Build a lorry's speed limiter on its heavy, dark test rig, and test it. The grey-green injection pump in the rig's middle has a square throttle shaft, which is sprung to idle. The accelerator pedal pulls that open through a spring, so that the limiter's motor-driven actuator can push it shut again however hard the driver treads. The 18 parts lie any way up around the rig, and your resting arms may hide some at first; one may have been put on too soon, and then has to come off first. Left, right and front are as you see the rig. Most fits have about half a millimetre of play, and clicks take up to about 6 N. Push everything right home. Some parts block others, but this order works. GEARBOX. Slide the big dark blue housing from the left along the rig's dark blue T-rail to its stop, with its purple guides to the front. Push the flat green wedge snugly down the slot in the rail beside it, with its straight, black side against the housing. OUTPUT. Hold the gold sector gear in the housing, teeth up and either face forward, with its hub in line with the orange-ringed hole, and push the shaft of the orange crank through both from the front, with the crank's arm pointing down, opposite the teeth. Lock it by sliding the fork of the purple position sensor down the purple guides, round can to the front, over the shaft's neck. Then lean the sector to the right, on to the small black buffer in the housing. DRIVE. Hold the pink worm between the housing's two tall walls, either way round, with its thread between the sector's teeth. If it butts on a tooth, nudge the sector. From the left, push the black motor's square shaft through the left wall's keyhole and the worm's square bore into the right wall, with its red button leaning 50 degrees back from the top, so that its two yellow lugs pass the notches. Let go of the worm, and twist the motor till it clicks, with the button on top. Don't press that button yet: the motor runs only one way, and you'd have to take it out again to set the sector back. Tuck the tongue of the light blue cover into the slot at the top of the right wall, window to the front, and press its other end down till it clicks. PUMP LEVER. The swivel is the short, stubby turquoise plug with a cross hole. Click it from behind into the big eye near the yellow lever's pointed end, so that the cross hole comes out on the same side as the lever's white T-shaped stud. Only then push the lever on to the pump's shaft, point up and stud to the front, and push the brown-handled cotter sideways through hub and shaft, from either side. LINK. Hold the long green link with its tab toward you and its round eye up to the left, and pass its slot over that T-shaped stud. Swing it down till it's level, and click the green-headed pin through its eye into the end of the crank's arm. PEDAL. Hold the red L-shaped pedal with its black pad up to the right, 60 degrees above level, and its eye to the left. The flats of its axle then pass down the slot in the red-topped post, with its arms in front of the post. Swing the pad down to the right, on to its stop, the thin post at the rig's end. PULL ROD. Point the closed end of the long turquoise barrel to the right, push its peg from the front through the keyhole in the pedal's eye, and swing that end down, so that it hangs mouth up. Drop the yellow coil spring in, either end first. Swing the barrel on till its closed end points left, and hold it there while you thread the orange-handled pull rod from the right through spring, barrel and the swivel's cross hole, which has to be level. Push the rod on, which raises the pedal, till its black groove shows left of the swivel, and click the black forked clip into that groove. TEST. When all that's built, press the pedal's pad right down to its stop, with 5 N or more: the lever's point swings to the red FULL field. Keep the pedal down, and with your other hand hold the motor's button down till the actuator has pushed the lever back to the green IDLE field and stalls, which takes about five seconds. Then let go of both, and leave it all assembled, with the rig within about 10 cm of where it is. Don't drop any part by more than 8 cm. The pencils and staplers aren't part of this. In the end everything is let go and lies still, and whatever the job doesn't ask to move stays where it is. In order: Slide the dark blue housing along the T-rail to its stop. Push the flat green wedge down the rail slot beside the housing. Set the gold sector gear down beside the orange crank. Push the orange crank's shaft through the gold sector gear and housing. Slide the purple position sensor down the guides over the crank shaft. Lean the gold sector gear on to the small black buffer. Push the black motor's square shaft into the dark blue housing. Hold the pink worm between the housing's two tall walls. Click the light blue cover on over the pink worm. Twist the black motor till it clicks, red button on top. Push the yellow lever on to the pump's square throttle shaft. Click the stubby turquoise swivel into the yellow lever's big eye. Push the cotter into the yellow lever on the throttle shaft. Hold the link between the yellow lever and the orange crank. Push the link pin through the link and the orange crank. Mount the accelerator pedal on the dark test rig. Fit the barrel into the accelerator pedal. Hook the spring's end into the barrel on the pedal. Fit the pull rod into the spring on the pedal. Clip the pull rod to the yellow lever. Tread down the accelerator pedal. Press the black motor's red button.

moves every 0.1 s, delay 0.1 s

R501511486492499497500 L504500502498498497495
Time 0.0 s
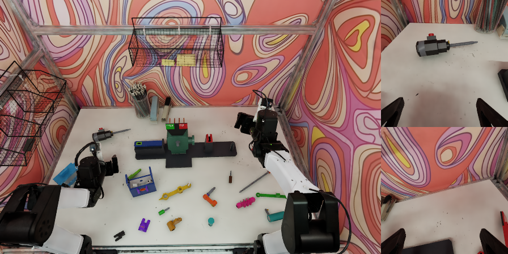C550 R560661398499538593596525490093 L405702375483543589598506516093

R502521473485497495500 L508500503496496493495
R503525455480496492500 L512491509497494490490
R503522444478495491500 L516481514499493488492
R504520435478494490500 L517472515501492487489
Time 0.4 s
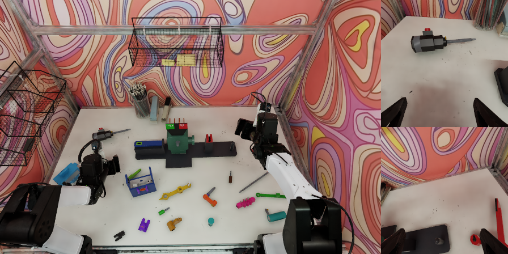C550 R560667391500550587598519489093 L408702376484548586598501518083

R504521431477493490500 L518468513501491486492
R504525427476492490500 L518467510501491486488
R504527425475492491500 L518467508501491486492
R503526426476492492500 L518466505501491487489
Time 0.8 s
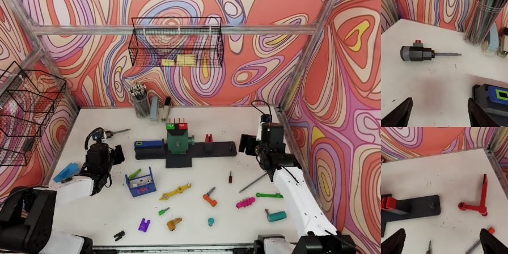C550 R562669371500565576599509493093 L415693382486548587597488522069

R502524427478492493500 L518465502500491487492
R501517442484493495500 L517462499501491487488
R501511456490494496500 L516460497501491487492
R501507474493496498500 L515460494501491487489
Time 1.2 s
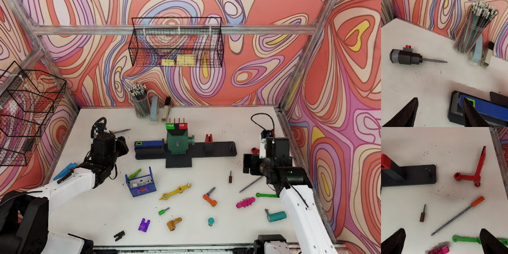C550 R562673352500576565600501498093 L423682384488548587593475526055

R500506485495497499500 L515459492501491487492
R500505492496498499500 L514459489501491487484
R499503495 L514459487501491488488
R499502497 L515468485499492490494
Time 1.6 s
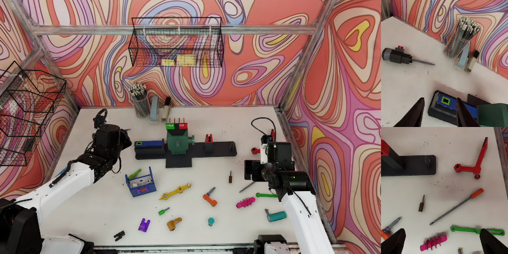C550 R563674348500578562600500500093 L430671383490548587588464530040

R499501497 L516477483498494492500
R500501498 L518495480494496496500
L519508479492497498500
L520515478491498501500
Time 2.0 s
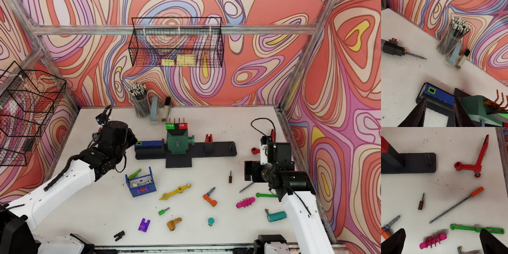C550 R563675347500579561600499501093 L439664379493551586584457533034

L519519478490498503500
L518522478490498504500
L516522477490497505500
L514520476491497506500
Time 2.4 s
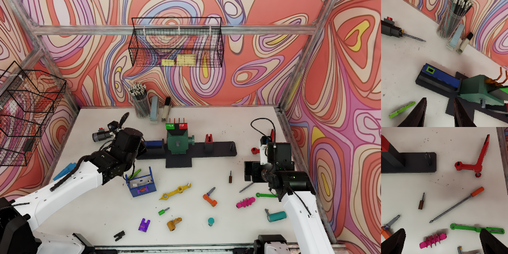C550 R563675347500580561600499501093 L448672371495560580586462534034

L513518476492498507500
L511516475493498508500
L510515475494498509500
L508513474494498510500
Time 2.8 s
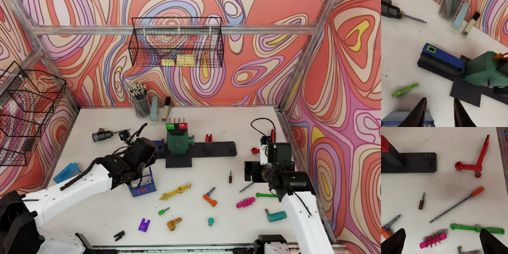C550 R563675347500579561600499501093 L455679363493568573589471535034

L506512474495498510500
L504510475496498511500
L503509475497498511500
L501507478498498511500
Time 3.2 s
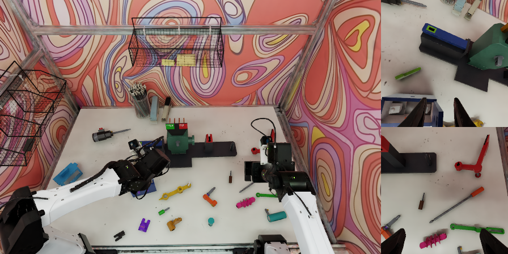C550 R563675347500579561600499501093 L460684354490572569592480534034

L499505481499499510500
L497502485500499509500
L497501487501499509500
L497500488501499509500
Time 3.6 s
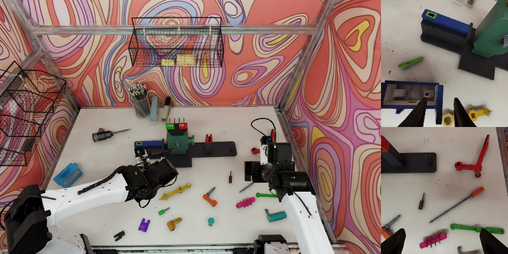C550 R563675347500579561600499501093 L463688348487574566594487532034

L497500488502499509500
L496499488502499509500
L495498488502499509500
L495498489502499509500
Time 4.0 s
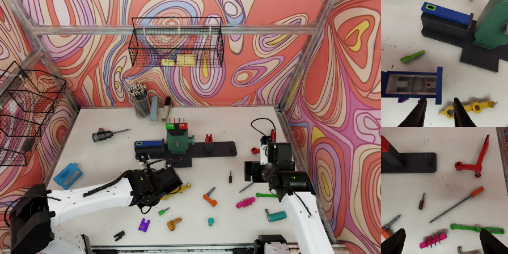C550 R563675347500579561600499501093 L465689343485574566595493530034

L495497490503499509500
L496497492503500508500
L496496494503500507500
L495495498503499506500
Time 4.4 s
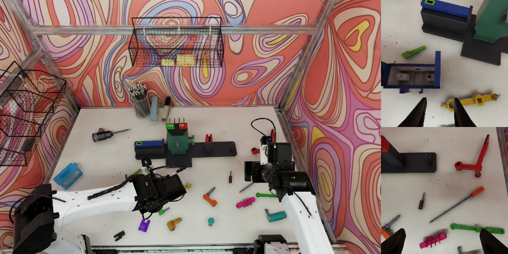C550 R563675347500579561600499501093 L466691340483573566596496529034

L494495500503499505500
L494494501503499505500
L494494501503499505500
L494494501503499505500
L494494501503499505500
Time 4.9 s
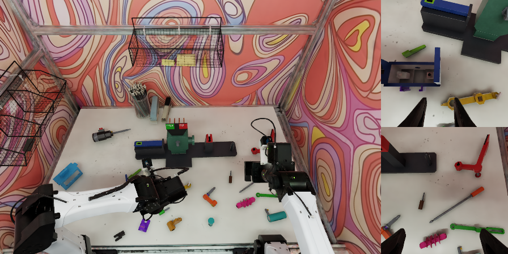C550 R563675347500579561600499501093 L466691339483573566596497528034

L495495501502499504500
L496497501502499503500
L497498501
hold
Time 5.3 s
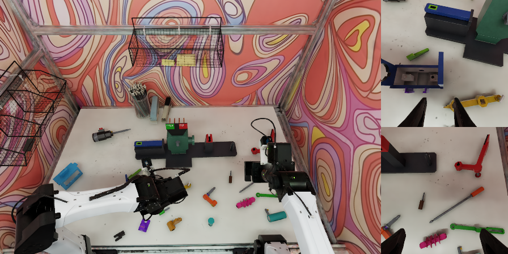C550 R563675347500579561600499501093 L465689339480571567596500529034

hold
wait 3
L502503506500501498500
L503506511
L502511515
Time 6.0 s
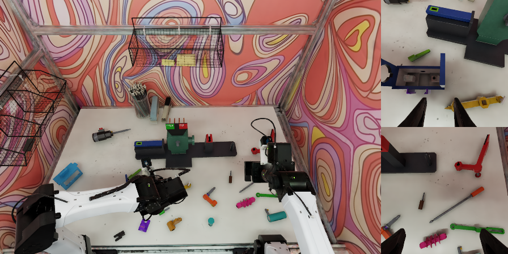C550 R563675347500579561600499501093 L465689339479570568596500529034

L499515517
L496517514
L496517511
L497515508498502500500
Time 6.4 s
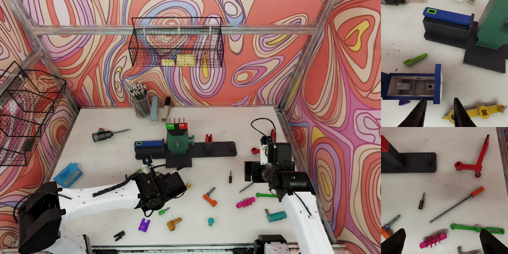C550 R563675347500579561600499501093 L464691344479570569596500530034

L498514506497502500500
L498513506497502499500
L498514505497502499500
L498514505497501499500
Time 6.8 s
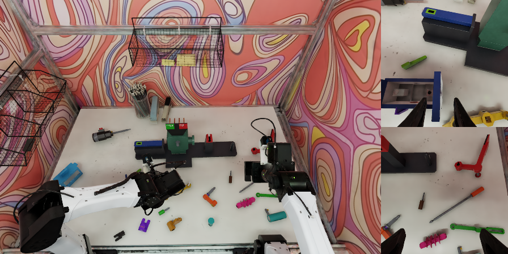C550 R563675347500579561600499501093 L463694346479569569596500529034

L499514504497501499500
L499513503497501499487
L497513502497501500487
L497511501497501500493
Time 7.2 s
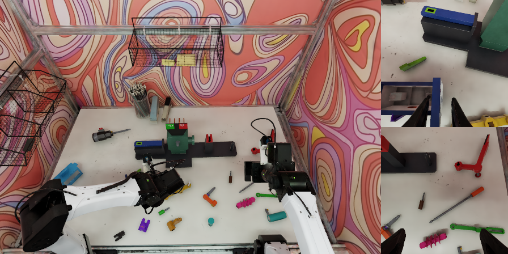C550 R563675347500579561600499501093 L463695348479569569596500529025

L498510500497501500500
L499509499497501499500
L499509499497501499500
L499509499497501499500
L498509499497501499500
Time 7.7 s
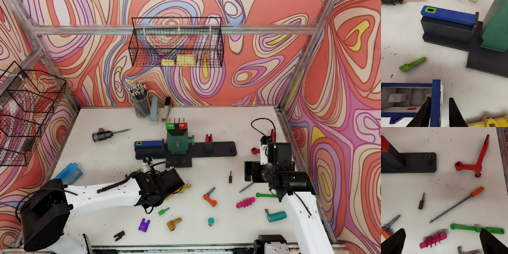C550 R563675347500579561600499501093 L463696348478569569596501529022

L499507499497501499500
L500504500
hold
hold
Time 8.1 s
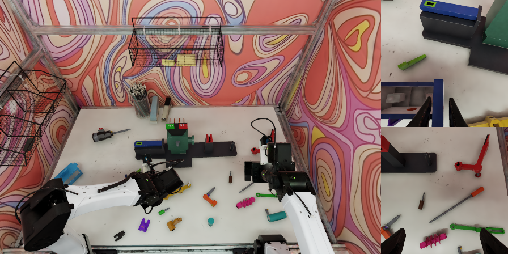C550 R563675347500579561600499501093 L462698348479571567596501529022

hold
hold
hold
L499499500500500500478
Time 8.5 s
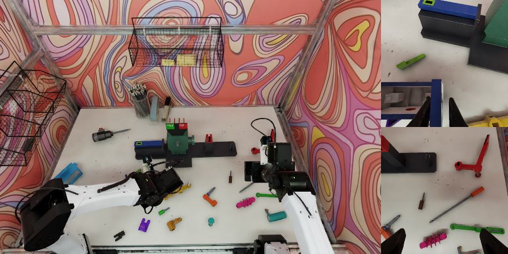C550 R563675347500579561600499501093 L462698348480572567596501528022

L499499500500500500478
L500499499500500500493
L499499499501500500494
L499499500501500500494
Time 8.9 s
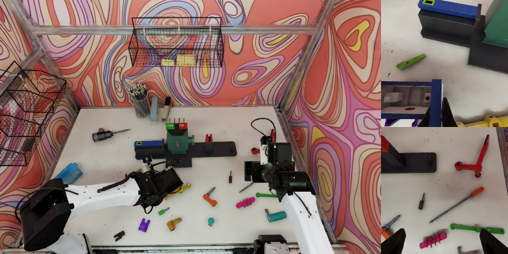C550 R563675347500579561600499501093 L462698348480572567596501528006

L499499499501500500494
L498499498500500502494
L496500498499500503494
L494490498499500504494
L493480498499500504494
L489466507502498504494
L488451518506496503494
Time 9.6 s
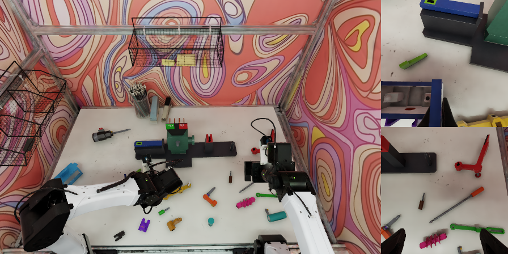C550 R563675347500579561600499501093 L461698347479572566596502528006

L480443537513491501494
L470442549518488502494
L456447554519485506494
L449449555520484508494
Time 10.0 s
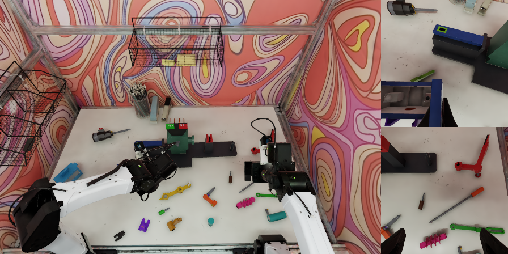C550 R563675347500579561600499501093 L454687356472569567593502537006

L454456553515490506494
L460463552510495503494
L475477552501511499494
L491488554494525494494
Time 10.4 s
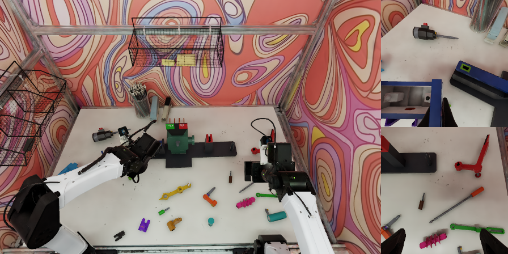C550 R563675347500579561600499501093 L439682369459563566587505549006

L503493554493539492494
L511491555496547491494
L513488548502542494494
L513485542507534497494
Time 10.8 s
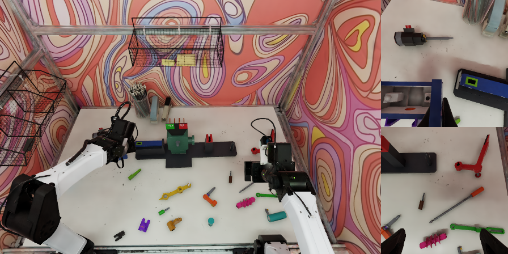C550 R563675347500579561600499501093 L429686382481575563597503525006

L518483532510521498494
L520483525511512499494
L520484521510506498494
L519485518510504498494
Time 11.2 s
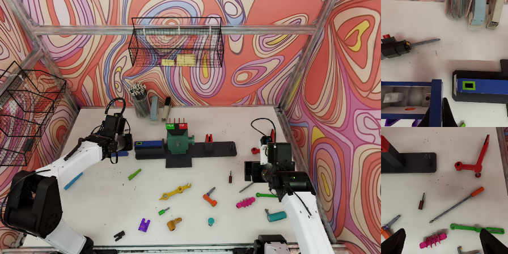C550 R563675347500579561600499501093 L429688386494577563600502507006

L516484517509503498494
L513482517510502498494
L510481517510501498494
L509480518510501498494
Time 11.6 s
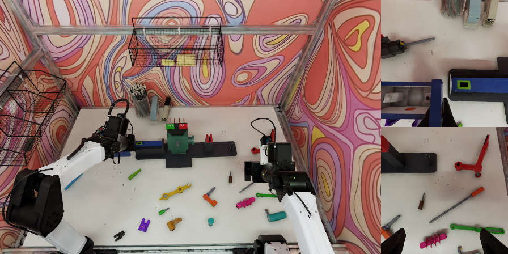C550 R563675347500579561600499501093 L432689386495577563600503505006

L508481517510501498494
L508481517510501498494
L508481516509501498494
L506484514508501498494
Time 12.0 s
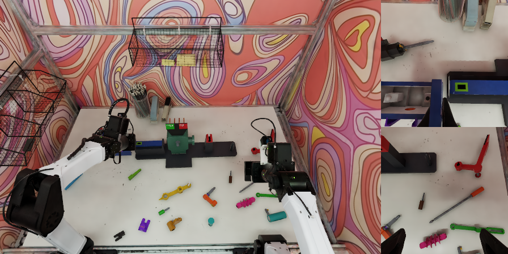C550 R563675347500579561600499501093 L433688388496576565600502505006

L503486511506500499494
L501491507504500500494
L500495503
hold
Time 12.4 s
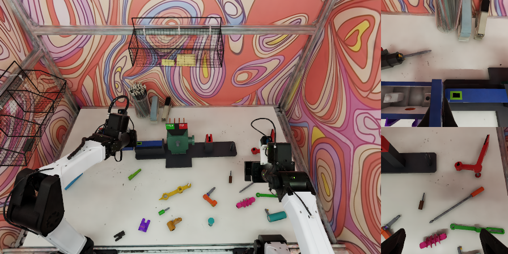C550 R563675347500579561600499501093 L434685391497572570600500504006

hold
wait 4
L501500499499499499494
L502500499
L503500499
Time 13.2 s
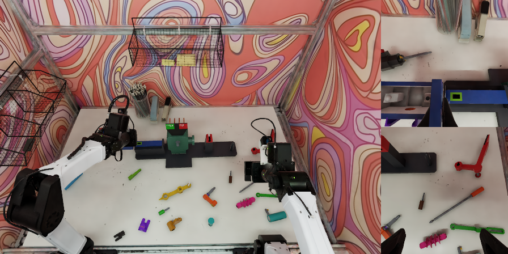C550 R563675347500579561600499501093 L434684391497571570600501504006

L504502498
L503503497
L503504497
L504503497
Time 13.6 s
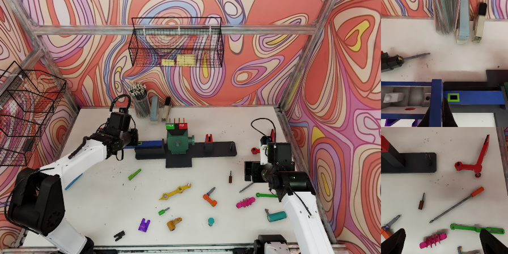C550 R563675347500579561600499501093 L435683392496571571600501504006

L505503498
L506503498
L508503498499500497494
L511503498500501496494
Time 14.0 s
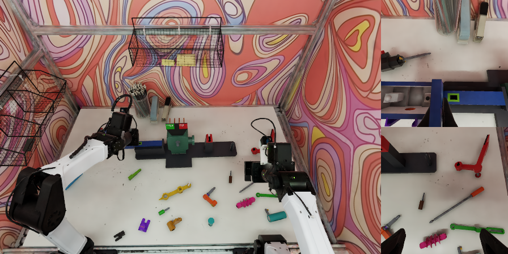C550 R563675347500579561600499501093 L436683392495571570600502505006

L513503498500501496494
L516503498500502495494
L516503498499502495494
L517503499499503494494
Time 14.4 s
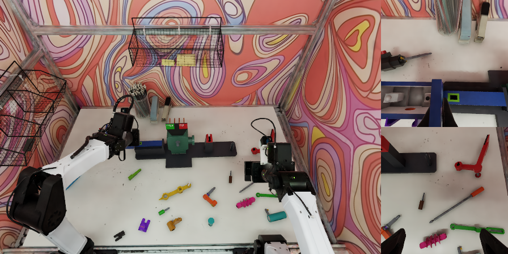C550 R563675347500579561600499501093 L436683392493570571600504506006

L518504499499503493494
L516503499499503493494
L514503499499503493494
L514502499499504493494
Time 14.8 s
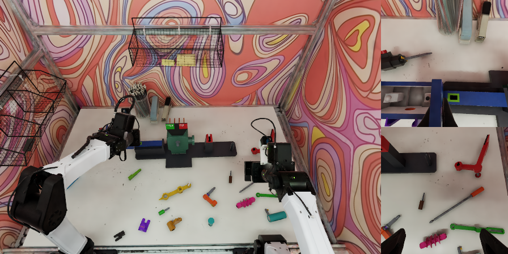C550 R563675347500579561600499501093 L436684392492570571600505507006

L514502499499504493494
L515502499499504493494
L514502499499504493494
L514502499499504493494
L514502499499503493494
L514502499499503494494
L500500500500500500494
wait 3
L499501500500502498494
L497501500499503497494
L494502499499503497494
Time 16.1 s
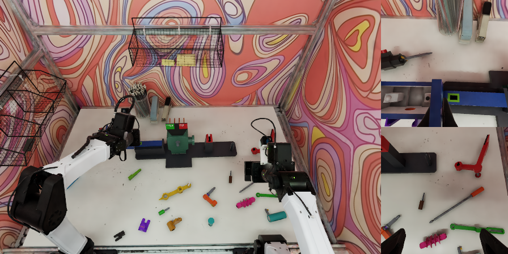C550 R563675347500579561600499501093 L436684392492570570600504507006

L492502498499503496494
L493501498
L494500497
L495500497
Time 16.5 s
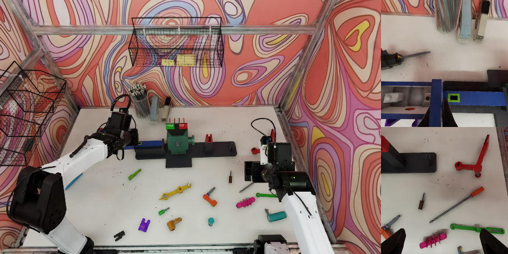C550 R563675347500579561600499501093 L435684392496572569600500506006

L495499496
L495499496
L495500496
L496500497
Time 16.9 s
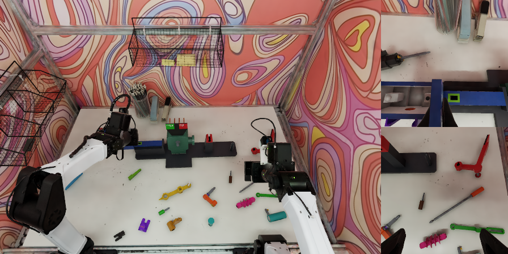C550 R563675347500579561600499501093 L435684392497572570600499505006

L496499497
L496498498
L497497499
L498498499
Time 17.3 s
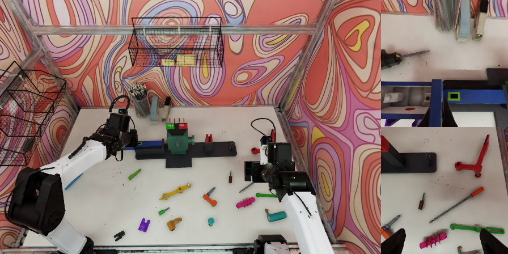C550 R563675347500579561600499501093 L435685391498572570600499504006

L498498500
L498499500
L498499500
hold
L501499499
L503499499
L503500499500498501494
L504500500
L505500500
L506500500
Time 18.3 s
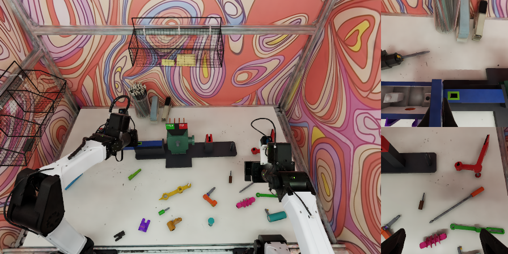C550 R563675347500579561600499501093 L435684391498571570600499504006

L506500501
L508500501
L511500501500499500494
L513501501
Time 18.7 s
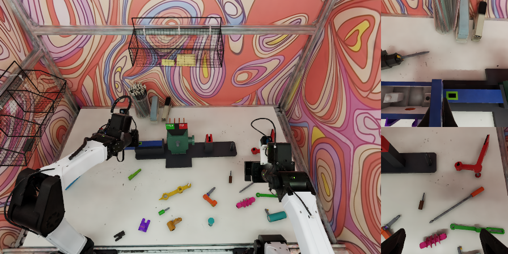C550 R563675347500579561600499501093 L436684391497571571600500505006

L500500500
L500500500500500500494
hold
hold
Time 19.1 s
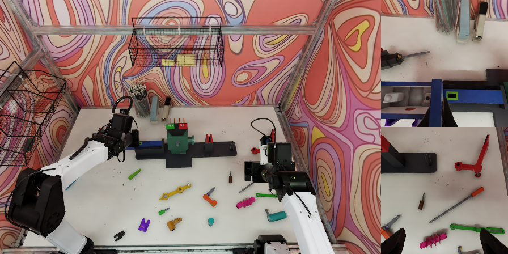C550 R563675347500579561600499501093 L436684391495570571600501506006

L499500500
L497500501
L498500500
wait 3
L498500500
L495501501
L494501501
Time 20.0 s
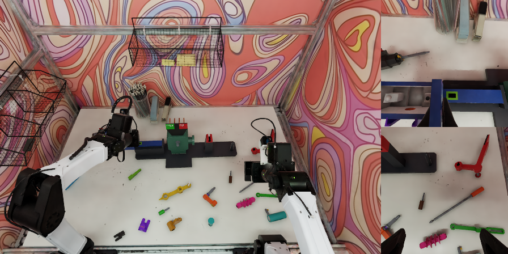C550 R563675347500579561600499501093 L436684391496571571600501505006

L494502502
L494502502
L495502502
L495502501
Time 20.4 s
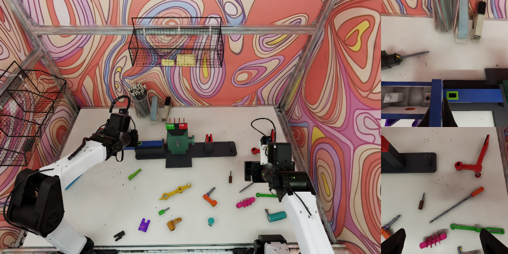C550 R563675347500579561600499501093 L436684391498571570600499504006

L495502502
L495502501
L496501502
L497501502
L497501501
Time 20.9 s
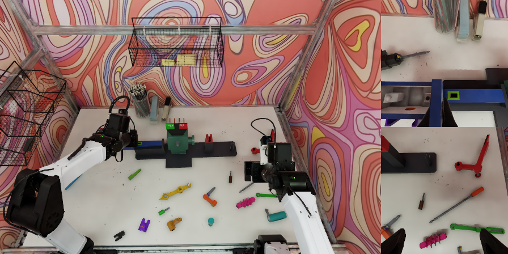C550 R563675347500579561600499501093 L435684391498571570600499504006

L498501501
L498501501
L498501501
hold
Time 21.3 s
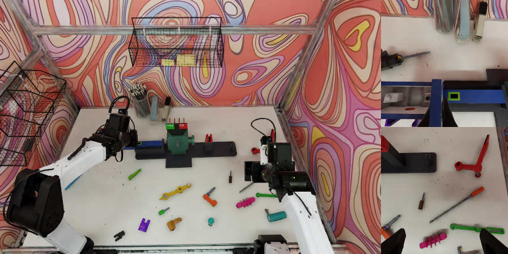C550 R563675347500579561600499501093 L435684391497571571600500504006

hold
hold
hold
L502501500
